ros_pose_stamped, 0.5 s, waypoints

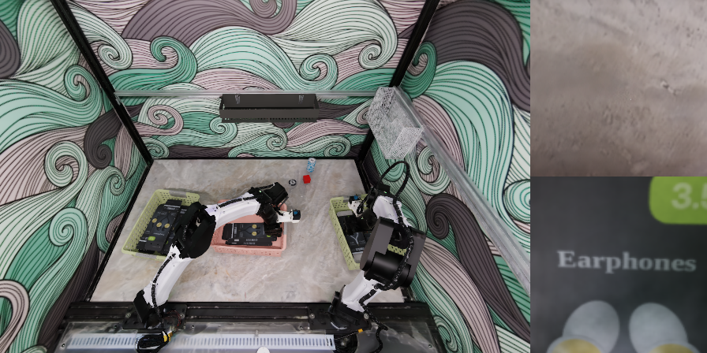R 282 -414 65, 11 9 -99, 14 -99 -7, 78. L 319 -114 18, -1 -34 -94, -100 -3 2, 58. Camera -133 -66 883, 65 1 -76, 0 -100 -1
right_pose: {position: {x: 0.2824, y: -0.4140, z: 0.0647}, orientation: {x: -0.995, y: -0.066, z: -0.056, w: 0.041}}
right_gripper: {position: 0.0778}
left_pose: {position: {x: 0.3189, y: -0.1143, z: 0.0177}, orientation: {x: 0.707, y: -0.685, z: 0.118, w: 0.128}}
left_gripper: {position: 0.0578}

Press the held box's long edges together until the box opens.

right_pose: {position: {x: 0.2681, y: -0.3894, z: 0.1463}, orientation: {x: -0.987, y: -0.044, z: -0.123, w: 0.095}}
right_gripper: {position: 0.0777}
left_pose: {position: {x: 0.3177, y: -0.0842, z: 0.1719}, orientation: {x: 0.671, y: -0.652, z: 0.248, w: 0.250}}
left_gripper: {position: 0.0508}
